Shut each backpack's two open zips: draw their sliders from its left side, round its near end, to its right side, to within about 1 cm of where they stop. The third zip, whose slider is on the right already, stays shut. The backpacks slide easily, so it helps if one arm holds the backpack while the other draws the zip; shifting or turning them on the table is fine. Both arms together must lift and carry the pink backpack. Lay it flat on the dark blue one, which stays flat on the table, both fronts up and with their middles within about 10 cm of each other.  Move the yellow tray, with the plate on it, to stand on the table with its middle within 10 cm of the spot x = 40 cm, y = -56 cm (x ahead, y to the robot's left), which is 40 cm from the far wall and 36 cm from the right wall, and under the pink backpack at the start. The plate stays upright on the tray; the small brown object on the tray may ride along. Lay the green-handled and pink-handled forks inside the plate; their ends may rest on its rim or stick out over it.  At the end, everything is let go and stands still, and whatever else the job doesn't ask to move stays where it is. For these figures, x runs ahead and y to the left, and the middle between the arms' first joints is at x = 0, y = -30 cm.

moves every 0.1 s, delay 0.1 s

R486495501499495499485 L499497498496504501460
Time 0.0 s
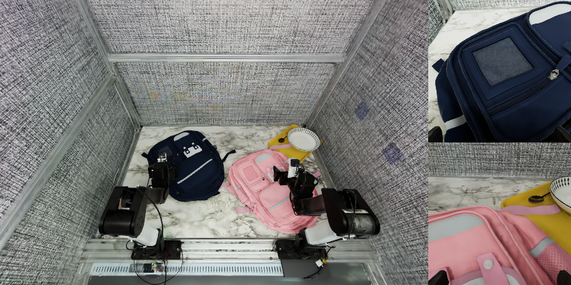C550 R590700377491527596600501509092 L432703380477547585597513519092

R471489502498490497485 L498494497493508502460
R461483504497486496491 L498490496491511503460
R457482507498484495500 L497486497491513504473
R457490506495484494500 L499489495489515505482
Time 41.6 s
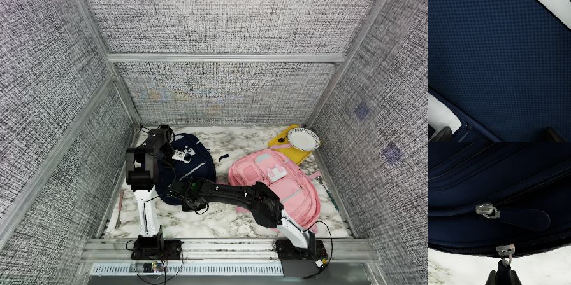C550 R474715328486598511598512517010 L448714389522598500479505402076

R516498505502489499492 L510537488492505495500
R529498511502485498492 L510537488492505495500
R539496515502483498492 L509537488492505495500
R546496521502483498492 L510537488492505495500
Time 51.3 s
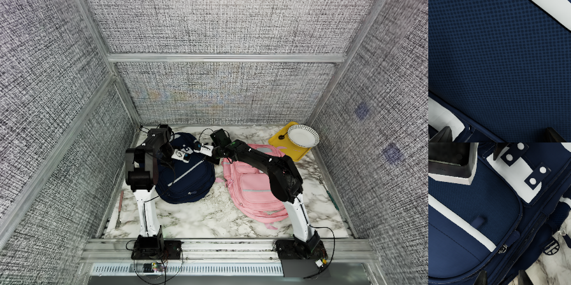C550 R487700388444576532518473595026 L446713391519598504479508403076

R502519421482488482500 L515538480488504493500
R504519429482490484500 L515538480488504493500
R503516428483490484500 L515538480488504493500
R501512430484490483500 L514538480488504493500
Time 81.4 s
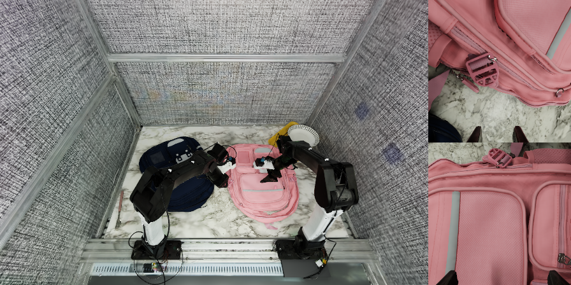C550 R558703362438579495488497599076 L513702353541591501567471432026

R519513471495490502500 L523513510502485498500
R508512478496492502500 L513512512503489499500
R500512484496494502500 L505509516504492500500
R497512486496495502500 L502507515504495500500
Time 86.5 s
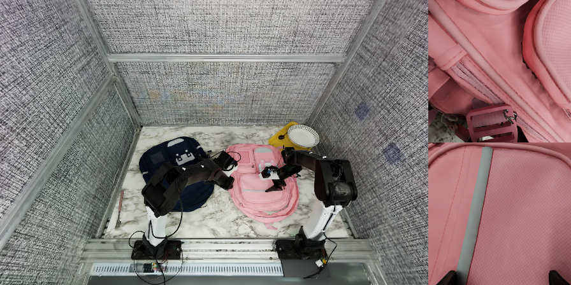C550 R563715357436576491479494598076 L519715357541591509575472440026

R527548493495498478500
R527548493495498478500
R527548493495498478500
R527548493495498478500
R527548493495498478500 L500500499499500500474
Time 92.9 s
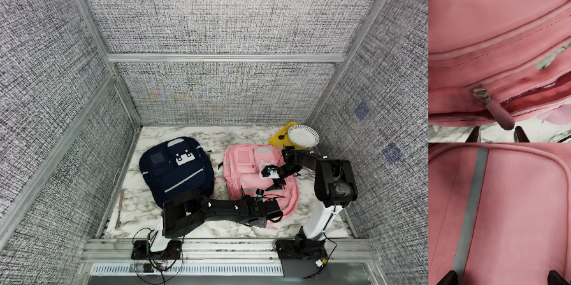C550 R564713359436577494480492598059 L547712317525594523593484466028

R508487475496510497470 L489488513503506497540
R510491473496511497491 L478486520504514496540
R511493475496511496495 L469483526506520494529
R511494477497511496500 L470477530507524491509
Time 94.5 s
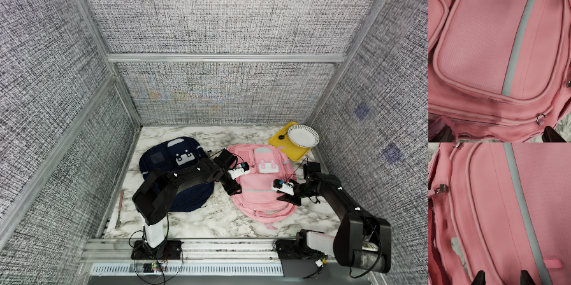C550 R576704336448583519526495596029 L529701353558582503529483406076

R510499469493511496500 L526498523506531491500
R510500469493511496500 L529499518505530491500
R508500468492511496500 L532502508505530492500
R506501467492511497500 L534504500504530492500
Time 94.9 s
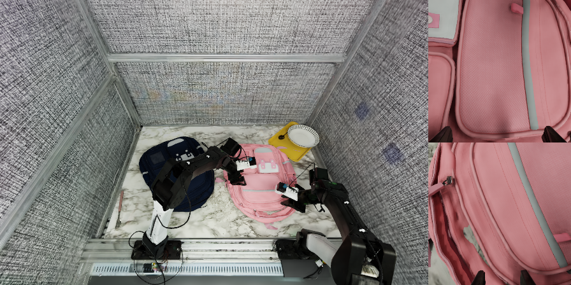C550 R579702329454585525539494592029 L541701364563577490497490401076

R500501468492511497500 L535506492504529493500
R495502468492512497500 L537506487503529493500
R488503473492512497500 L539507481503529493500
R484504478492513497500 L538507481502529493500
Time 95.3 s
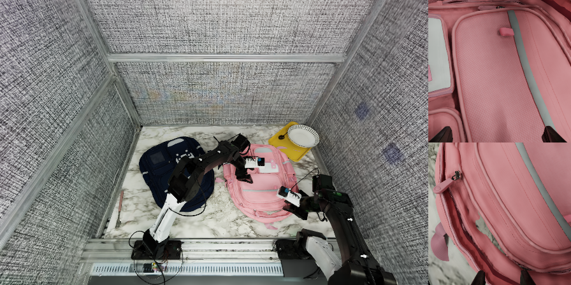C550 R578701323458586528547494588029 L553702364564574480473497404076

R483506485491515497500 L522510483500521497500
R485507492492518496500 L507512487498513500500
R486507497493520496500 L494514488497506503500
R487505503496521495500 L495512493498503503500
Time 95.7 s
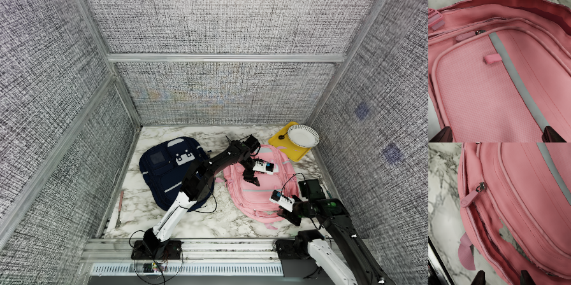C550 R570702318462589525552498586029 L559704361560574471457500410076

R488504507498522495500 L497513496499502503500
R488503509500523495500 L498516496499501504500
R488503510500523495500 L498519497499501505500
R487501511502522496500 L499521498500501505500
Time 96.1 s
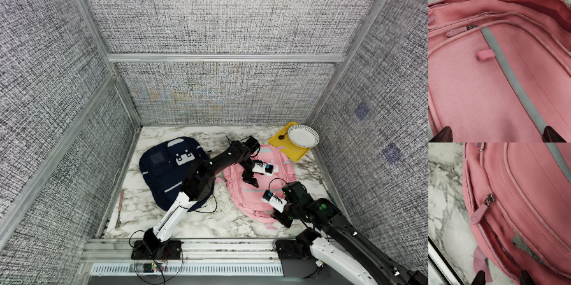C550 R563703317469592525562499579029 L559706360558576471455500411076

R486499513503522496500 L499522499500501504500
R484496514504521497500 L498524499
R481493516505520498500 L495528499499500504500
R479491516506519499500 L492533498498499506500
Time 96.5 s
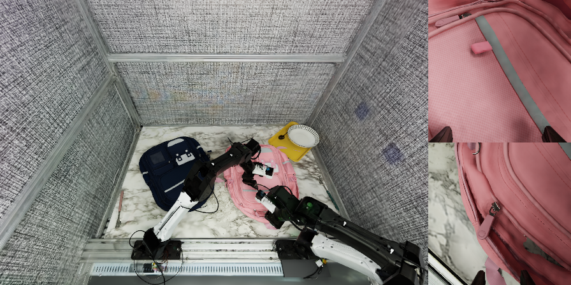C550 R558706316480595524572498569029 L559710360556578471455500411076

R479492515506518499500 L490535498498499508500
R480492514506517500500 L488537499498498509500
R485492513506514500500 L488536498497498509500
R490494512506511501500 L486540498497498510500
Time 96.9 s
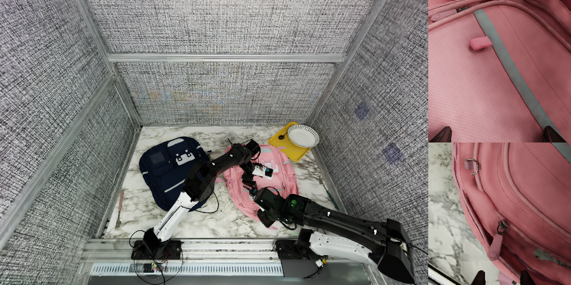C550 R552707318487596526581495559029 L559712360556578471454500411076

R494495510506509501500 L485543497497498511500
R495496509506507500500 L484545497497498512500
R495496508505505500500 L482547497496498513500
R496496508505505499500 L481550496496497514500
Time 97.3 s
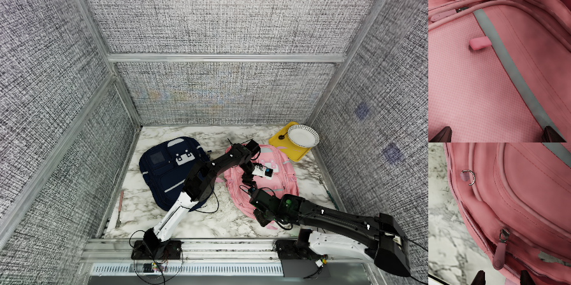C550 R551708318489596528585495553029 L559712360556578471454500411076

R496496509505504500500 L480552496496497515500
R495496508505504500500 L478555496496497516500
R495495508505503500500 L478555496496497516500
R496494508505501500500 L478555496496497516500
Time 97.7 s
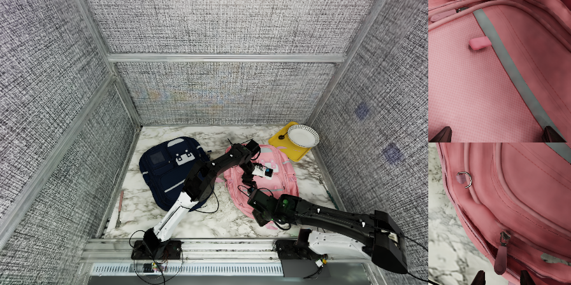C550 R551709318491596527587494549029 L559712360556578471454501411076

R497492508506501500500 L478555496496497516500
R497491508506500500500 L478555496496497516500
R498492508506500500500 L478555496496497516500
R498492508505500500500 L478555496496497516500
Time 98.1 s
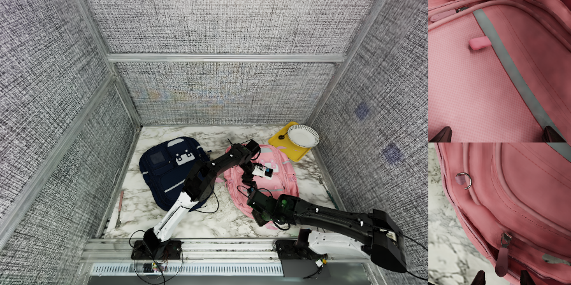C550 R550709319491595528587494549029 L559712360556578471454501411076

R498493506504500500500 L478555496496497516500
R499495504503500500500 L478555496496497516500
R500498502 L478555496496497516500
L478555496496497516500
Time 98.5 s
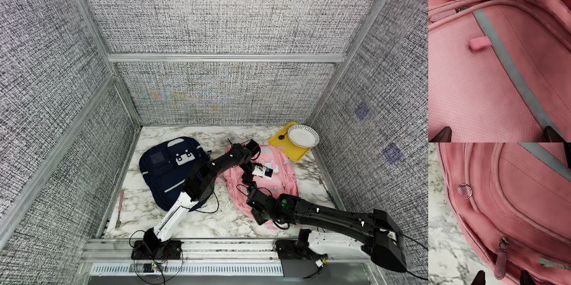C550 R550707320491594532587492548029 L559712360556578471454501411076

L478554496496497516500
L478555496496497516500
L478555496496497516500
R501505497495504500495 L479555496496497516500
R502511495491509500495 L478555496496497516500
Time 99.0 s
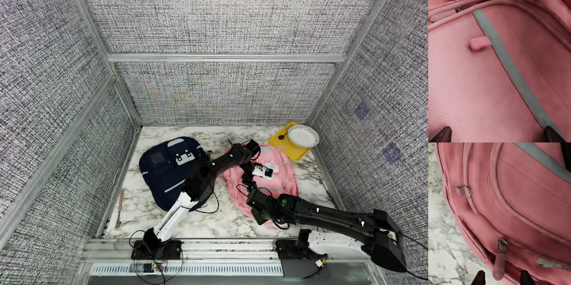C550 R550707321491594532587492548027 L559712360556578471454501411076

R503515493487513500500 L478554496496497516500
R503518491484515500500 L478555496496497516500
R502513492487512501500 L478555496496496516500
R500511492491508502500 L479554496496496516500
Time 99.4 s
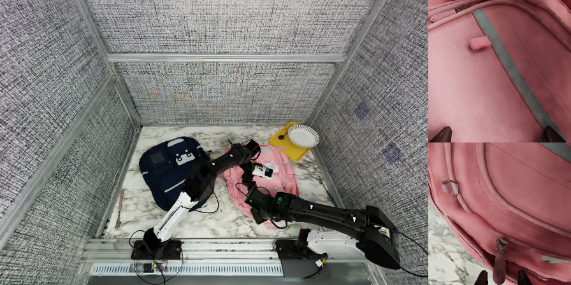C550 R551712320495597523592495538025 L559712360556578471453501412076

R500510493494504502500 L478554496496496516500
R500512495495503501500 L478555496495496516500
R502515495495502500500 L478555496495496516500
R504515494495502499500 L478554496496496516500
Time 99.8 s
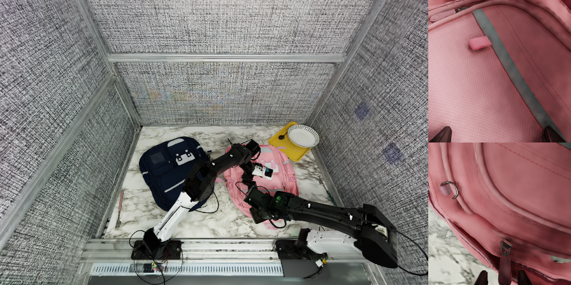C550 R549713319493597522593498536025 L559712360556578471453501412076

R505516494496501499500 L478554496496496516500
R504515494496501499500 L478555496495496516500
R504514495496501499500 L478555496495497516500
R504511495496501499500 L478554496495496516500
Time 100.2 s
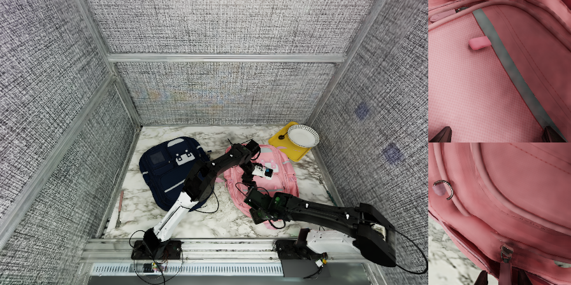C550 R550715319494597522593498536025 L559712360556578471453501412076

R504509494496501499500 L479554496496496516500
R505509494496501498500 L479554496496496516500
R505509494496501498500 L479554496496496516500
R505509494496501498500 L478555496495496516500
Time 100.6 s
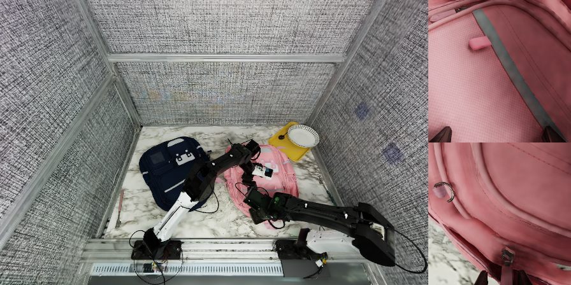C550 R549715319493597522593498536025 L559712360556578471453501412076

R505508494496501499500 L478555496495496516500
R503505496497501499500 L478554496496496516500
R501502498 L478554496496496516500
L478555496495496516500
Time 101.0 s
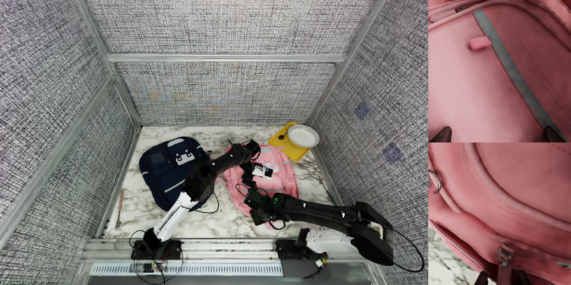C550 R551718318495598518594498535025 L559712360556578471453501412076

L478554496495496516500
L478554496495496516500
L478554496496496516500
R500499501500500500476 L478555496495496516500
R500499501500500500476 L478554496495496516500
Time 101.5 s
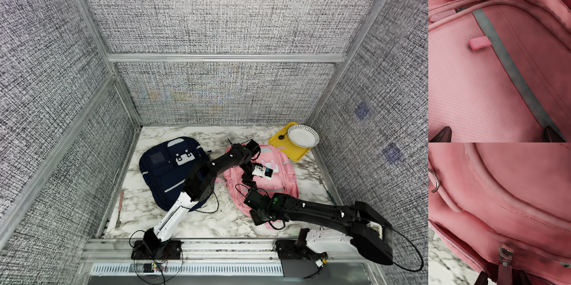C550 R550718318495598518594499535011 L559712360556578471453501412076

R500499501501500500490 L478555496495496516500
R500499501501500500490 L478554496495496516500
R500499501501500500490 L478554496495496516500
L478554496495496516500
L478554496495496516500
R499497501 L478554496495496516500
R498495501 L478554496496496516500
R506493500501494499490 L478554496495496516500
R514491500502489498490 L478555496495496516500
R528491500502483497490 L478554496495496516500
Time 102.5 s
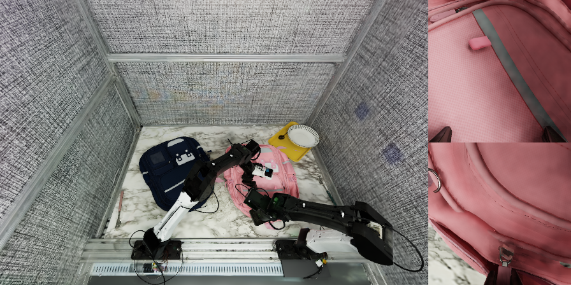C550 R551716318494598519593498538011 L559712360556578471453501412076

R540494499502480496490 L478554496495496516500
R546499499501478495490 L478554496495496516500
R547501499500476494490 L478554496495496516500
R546503501500474493490 L478554496495496516500
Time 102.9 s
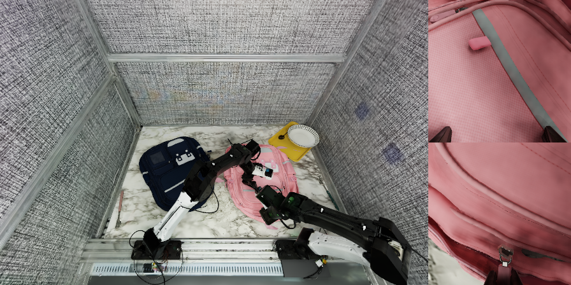C550 R564714319493598520587496550011 L559712360556578472453501412076

R546503502500472493490 L478554496495496516500
R544503504501471493490 L478554496496496516500
R542503506501470493490 L478554496495496516500
R540502509502469493490 L478554496495496516500
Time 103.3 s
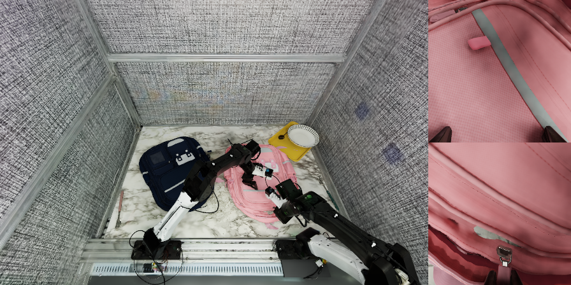C550 R579715321493598518577493564011 L559712361556578472453502412076

R539502511503468494490 L478554496495496516500
R537501517503467494490 L478554496495496516500
R535500522504467494490 L478554496495496516500
R532497529504467495490 L478554496495496516500
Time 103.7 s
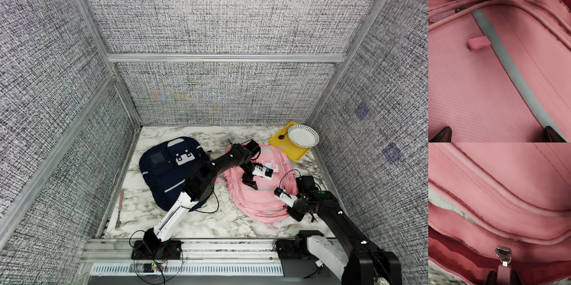C550 R592716325494598517562490578011 L559712361556578472453502412076

R530495534504469495490 L478554496495496516500
R524495538503472496490 L478554496495496516500
R520496540502476497490 L477554496495496516500
R515496542500480498490 L477554496495496516500
